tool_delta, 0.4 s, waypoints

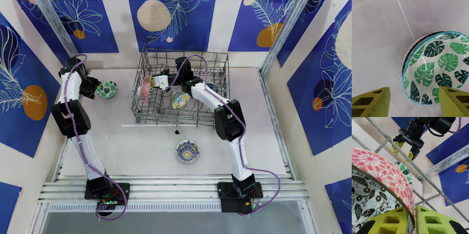R -131 722 625, -97 21 11, -9 -74 67, 5. L -443 842 660, 9 94 33, 35 -34 87, 45. Camera 960, -1 86 51, 100 1 0

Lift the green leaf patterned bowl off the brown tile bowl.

R484478504505500506495 L497494508502496498501
